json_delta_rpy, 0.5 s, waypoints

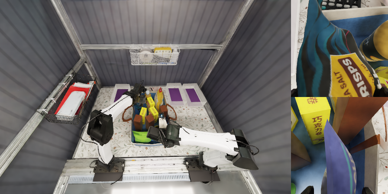R 199 -60 161, 65 -10 -75, 5 -98 17, 53. L 456 122 147, 58 -3 -81, -5 -100 1, 88. Camera -50 61 797, 63 -1 -77, -2 -100 -1

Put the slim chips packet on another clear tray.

{"right": {"grip": 0.39}, "left": {"position": {"x": 0.0, "y": 0.5, "z": -0.5}, "rotation": {"roll": 0.3, "pitch": 0.0, "yaw": -0.1}, "grip": 0.81}}
